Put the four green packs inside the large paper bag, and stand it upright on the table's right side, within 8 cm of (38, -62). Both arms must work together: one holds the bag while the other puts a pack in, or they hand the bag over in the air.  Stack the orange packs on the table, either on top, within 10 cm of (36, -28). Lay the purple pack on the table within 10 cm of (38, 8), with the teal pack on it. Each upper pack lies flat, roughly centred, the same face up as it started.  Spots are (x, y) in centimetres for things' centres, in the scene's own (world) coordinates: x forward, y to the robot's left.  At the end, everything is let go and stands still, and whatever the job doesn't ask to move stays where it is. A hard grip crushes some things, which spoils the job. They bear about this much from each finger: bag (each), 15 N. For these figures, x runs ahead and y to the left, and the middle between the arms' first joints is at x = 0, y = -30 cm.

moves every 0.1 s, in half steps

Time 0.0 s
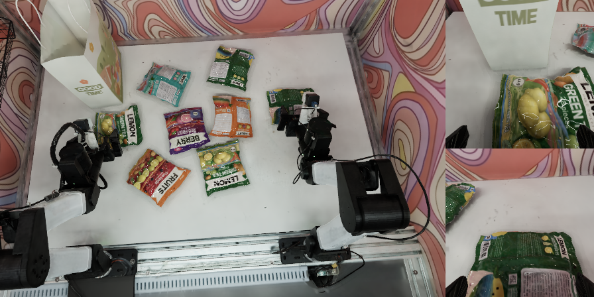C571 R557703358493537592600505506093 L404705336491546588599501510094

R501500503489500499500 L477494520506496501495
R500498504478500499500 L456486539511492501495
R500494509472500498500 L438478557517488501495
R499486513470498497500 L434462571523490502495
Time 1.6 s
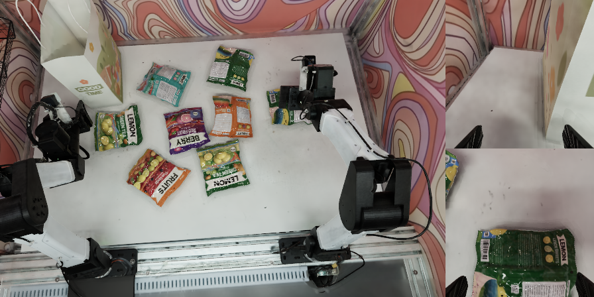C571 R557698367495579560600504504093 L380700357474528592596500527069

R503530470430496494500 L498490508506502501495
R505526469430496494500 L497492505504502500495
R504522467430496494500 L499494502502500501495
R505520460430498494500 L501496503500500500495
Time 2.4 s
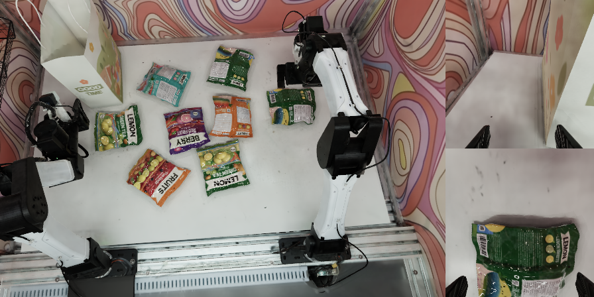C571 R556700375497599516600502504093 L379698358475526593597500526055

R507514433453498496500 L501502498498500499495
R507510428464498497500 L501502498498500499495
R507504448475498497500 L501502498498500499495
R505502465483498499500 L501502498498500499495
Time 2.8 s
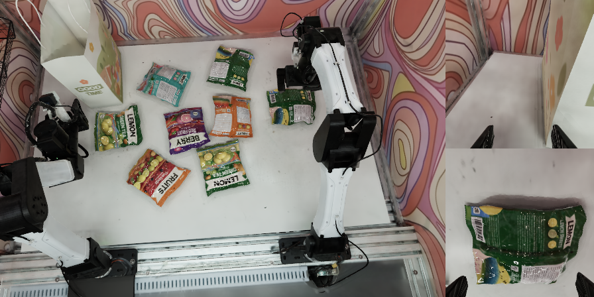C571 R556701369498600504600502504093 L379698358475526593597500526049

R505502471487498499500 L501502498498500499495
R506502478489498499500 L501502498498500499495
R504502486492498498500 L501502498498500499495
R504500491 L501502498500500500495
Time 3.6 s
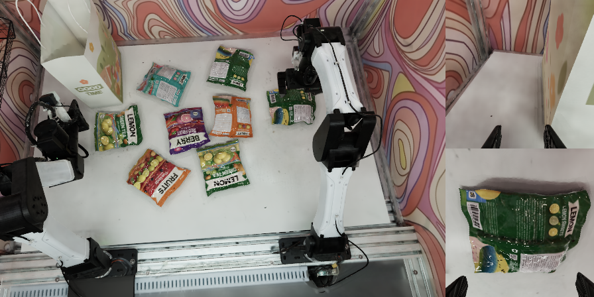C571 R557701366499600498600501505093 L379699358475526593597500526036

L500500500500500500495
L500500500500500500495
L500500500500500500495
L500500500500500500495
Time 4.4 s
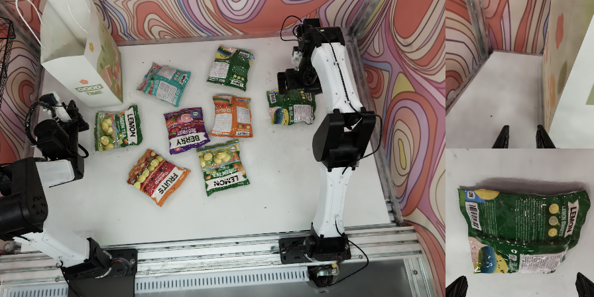C571 R557701366499600498600501505093 L379699358475526593597500526023

L500500500500500500495
L500500500500500500495
L500500500500500500495
L500500500500500500495
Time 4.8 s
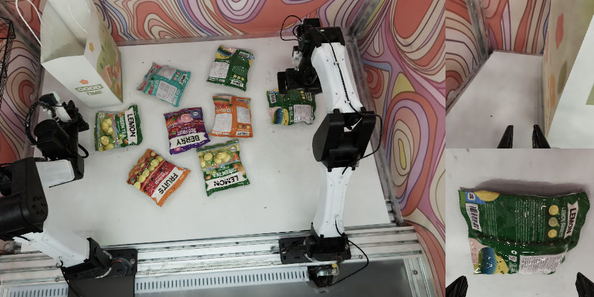C571 R557701366499600498600501505093 L379699358475526593597500526016

L500500500500500500495
L500500500500500500495
L500500500500500500495
L500500500500500500495
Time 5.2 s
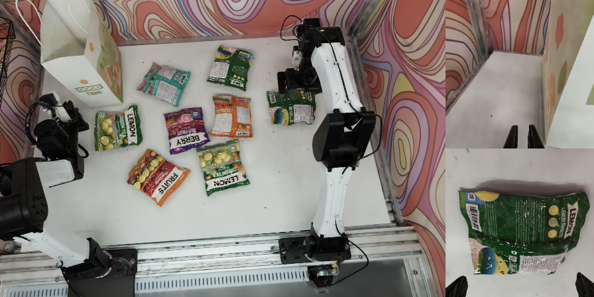C571 R557701366499600498600501505093 L379699358475526593597500526008

L500500500500500500495
L500500500500500500495
hold
hold
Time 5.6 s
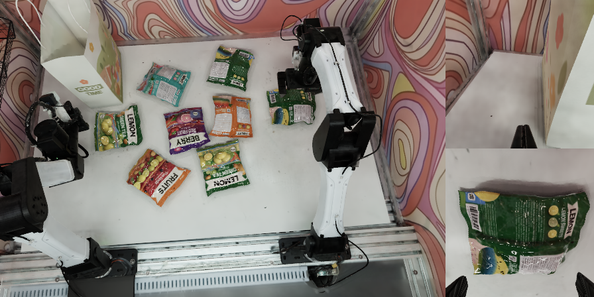C571 R557701366499600498600501505093 L379699358475526593597500526000

hold
R503522499 L495504520
R507542499 L490510540500500500508
R506554501 L495514553
R506548511508502502500 L505522551
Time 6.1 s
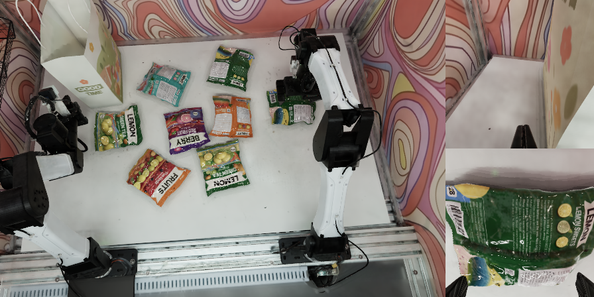C571 R558711363499600493600501505093 L378699364475525594597500526000

R502538519513500501500 L523522531
R501532521513500501500 L539516516
R501522521513500501500 L544512505
R501516521513500501500 L542512500
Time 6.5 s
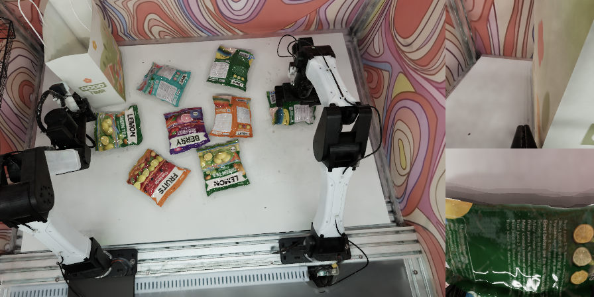C571 R558718364499600494600501505093 L385700367477525594597500523000

R501508516510500502500 L539512496498494499500
R500502513508500502500 L541510493498494499500
R500494513506500501500 L536510490498494499500
R500492509 L534510489
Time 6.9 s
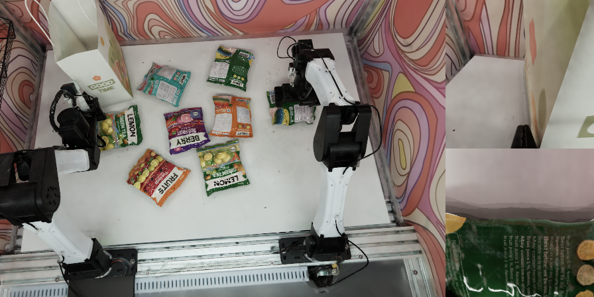C571 R558720365499600497600501505093 L392700367476525594597500525000

R499490506 L520504467
R499490506 L509500447
R499490506 L510492430
R499490506 L513482429
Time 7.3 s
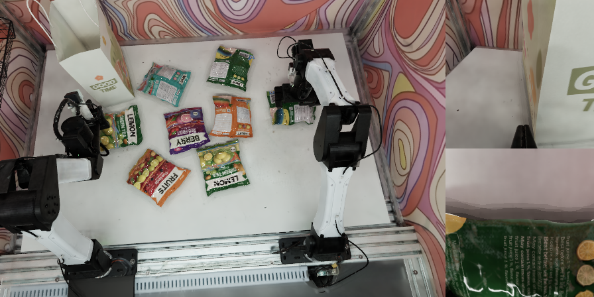C571 R558720365499600497600501505093 L394701359476528593597501525000

R499490506504500502495 L510478454
R499490506504500502495 L506478478
R499488506504500502495 L498486495
R500488504 L497492497
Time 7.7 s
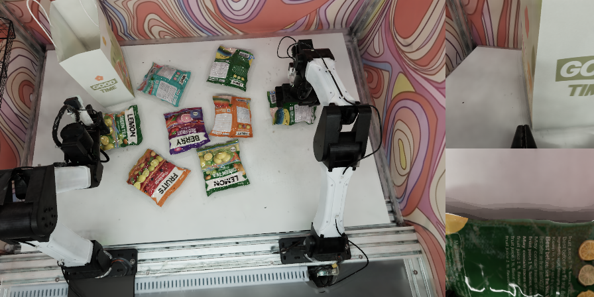C571 R558720365499600497600501504088 L396699355476527593597501525000

R499488506 L497492497
R500488504 L497492497
R500488504 L499492497
R498490504 L500490500
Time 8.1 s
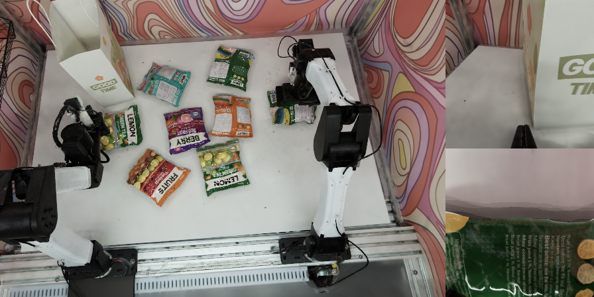C571 R558720365499600497600501504087 L395699355475528593597501526000

R498490504503498499495 L500490500
R499490502503498499495 L500492500
R500490500503498499495 L500494500
R498492499500500500495
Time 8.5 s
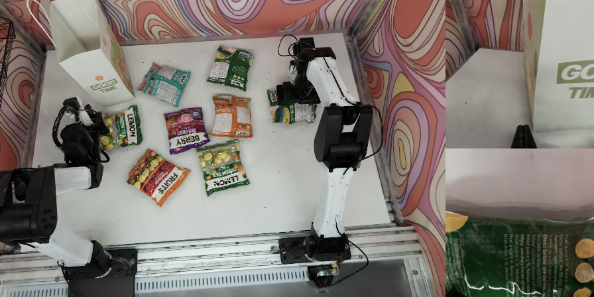C571 R558718366499600499600501505084 L395698355475526593596500526000

R498498499500500500495
R499504497498500499495
R498504495497500501508
R498504495
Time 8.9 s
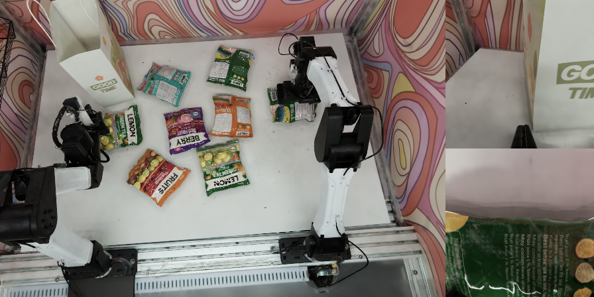C571 R558718366499600500600501505083 L395698355475526593596500526000

R498474495
R500444496
R500438496
R501426489
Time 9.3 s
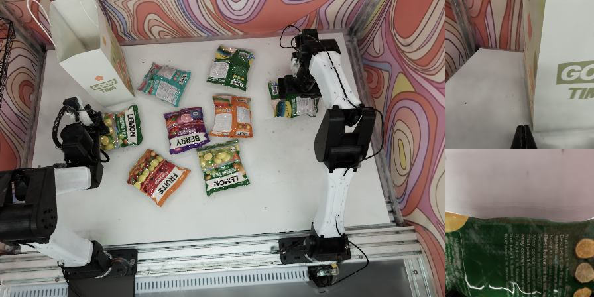C571 R558710368499600502600501505083 L395698355475526593596500526000

R501424478494500499500
R502434477492500498500
R513444453492500498500
R521460426492500498500
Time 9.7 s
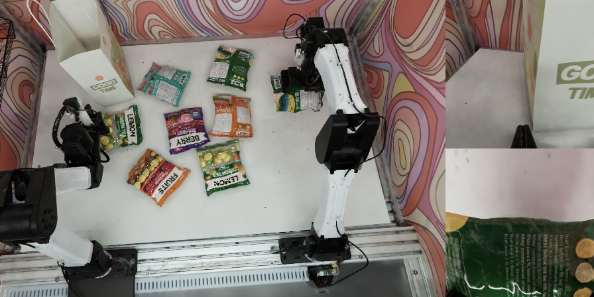C571 R558700366499600502600501505083 L395698355475526593596500526000

R525470417489500499500
R531484419
R532500427
R532520416
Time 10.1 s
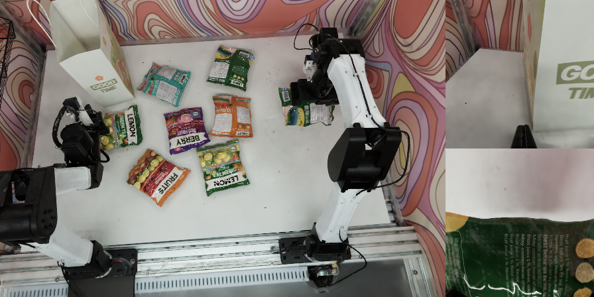C571 R563695351499600498600501504083 L395698355475526593596500526000

R522518448
R523514455
R524516454
R529522428
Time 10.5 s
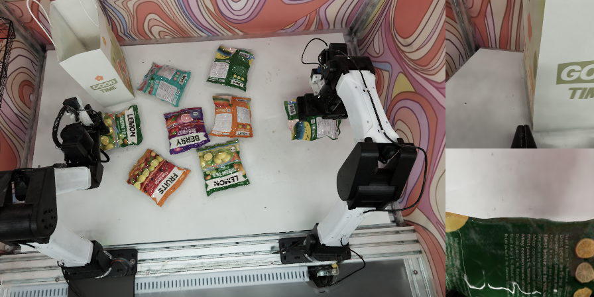C571 R567696340499600498600502504083 L395698355475526593596500526000

R524514449
R523512451
R524518447
R529524423
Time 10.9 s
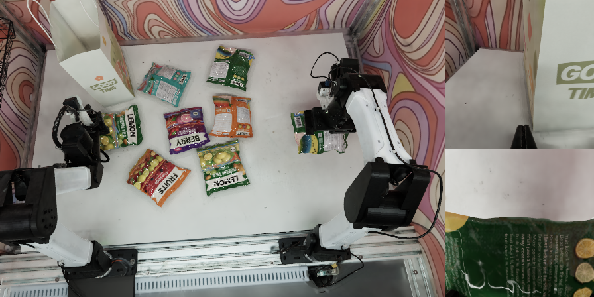C571 R571696330499600499600502504083 L395698355475526593596500526000

R523518445
R524516449
R524520443
R530524421
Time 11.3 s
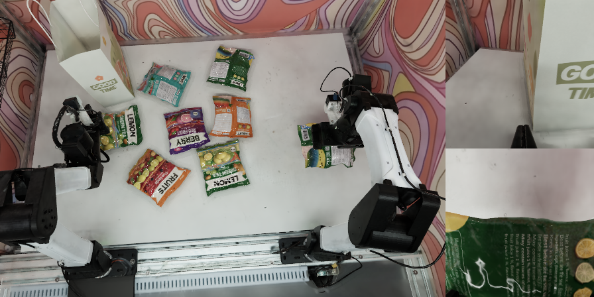C571 R576696320499600500600501503083 L395698355475526593596500526000

R522518442
R521516446
R522520438496496500500
R525526417493496501500
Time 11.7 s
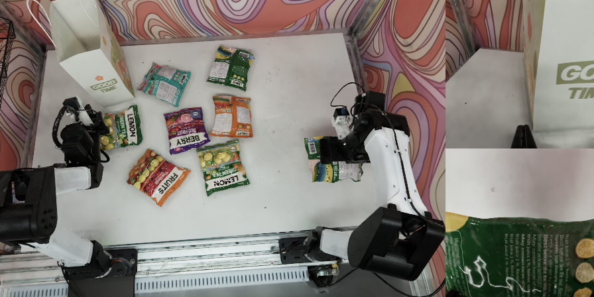C571 R580697310499600501600501503083 L395698355475526593596500526000

R522520438495496502500
R519524440495494502500
R520534434493494501500
R522540424490494502500
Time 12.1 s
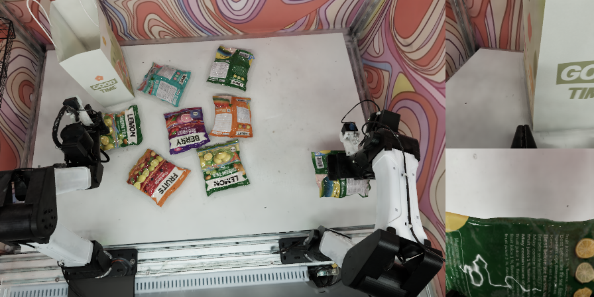C571 R584698300499600502600501502083 L395698355475526593596500526000

R517556444493496501500
R511568467495494502500
R504570482495494502500
R503564495497494501500
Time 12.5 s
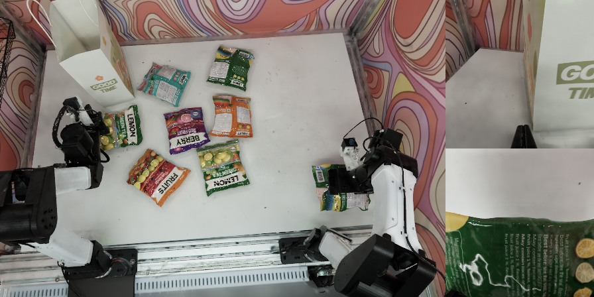C571 R585706293499600500600501504083 L395698355475526593596500526000

R505556503
R504554502
R503550499
R501546498
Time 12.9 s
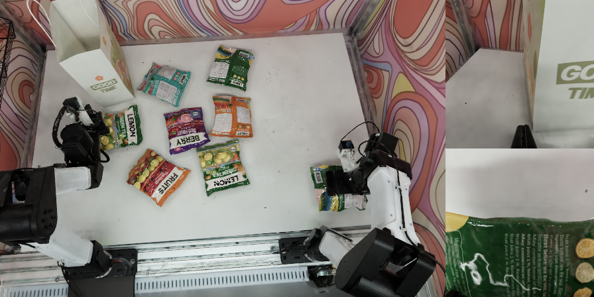C571 R586711294500600502600500505083 L395698355475526593596500526000

R500538496495500502500
R500536496493500501500
R499536493492500503500
R498540490492500503500
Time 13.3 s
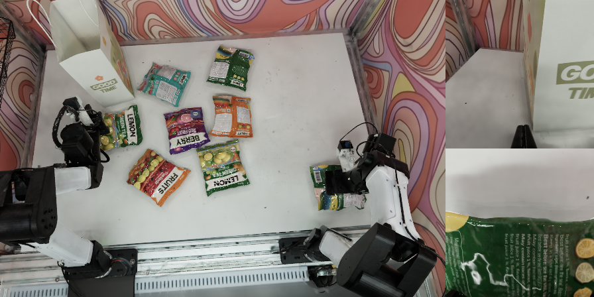C571 R586713295500600503600500505083 L395698355475526593596500526000

R494540489492500503500
R496534489492500503500
R496528489492500503500
R496524489492500503500
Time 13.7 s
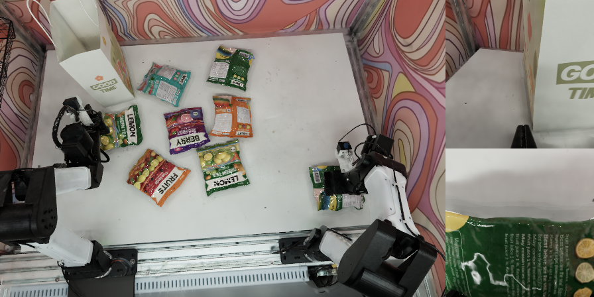C571 R586715295500600503600500505083 L395698355475526593596500526000

R495524487492500503500
R495524487491500505500
R493522486491500505500
R494518489492500503500
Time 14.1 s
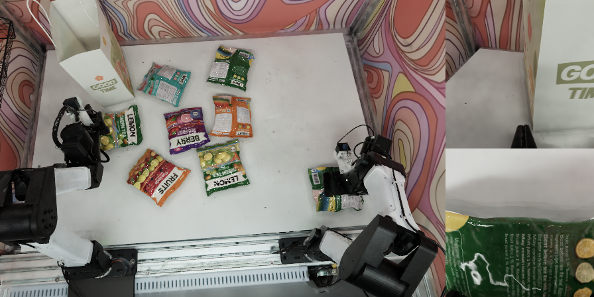C571 R586717294499600501600501505083 L395698355475526593596500526000

R497510492
R499504497
hold
hold
hold
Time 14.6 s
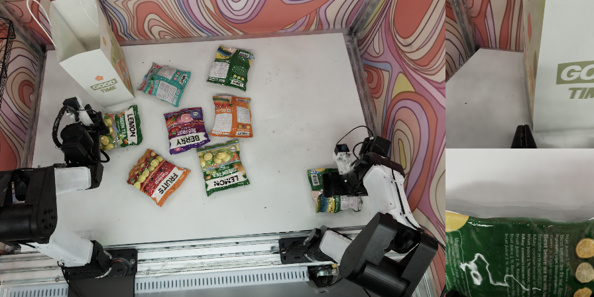C571 R586718294498600500600502505084 L395698355475526593596500526000

R500500500500502500514 L500484476
R501500498500502500510 L503468451
R500500500500500500506 L503452433
L502460453
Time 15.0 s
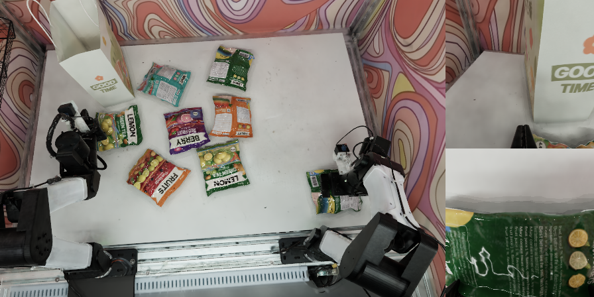C571 R586718294498600500600502505093 L396691347475524594597500526000

L506462463492512503514
L511464467482522505507
L513472471481524507500
R500466500 L518474491478532510500
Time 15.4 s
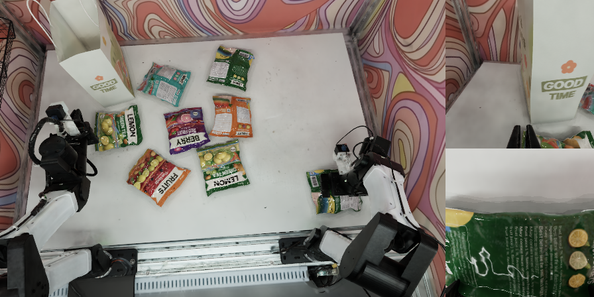C571 R586718294498600500600502505093 L397680342481523595598502519005

R500430500 L525488514473542512506
R498396504 L527480528470550513512
R496378505 L533462529474554512510
R474404514502492505500 L536462523477552511509
